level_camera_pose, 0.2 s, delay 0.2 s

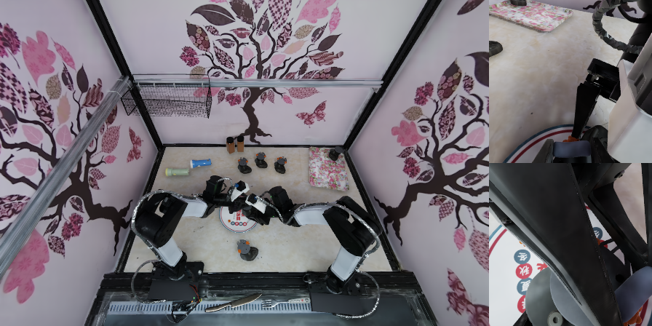R 41 849 400, -76 61 24, 30 1 95, 55. L 22 801 432, 90 39 18, 23 -8 -97, 29. Camera 903, 1 78 63, 100 -1 0
R510712350424561524530501595055 L506700358590539518523492403029

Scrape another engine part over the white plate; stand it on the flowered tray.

R507710348421557520525501597014 L508699360590539520523494403000
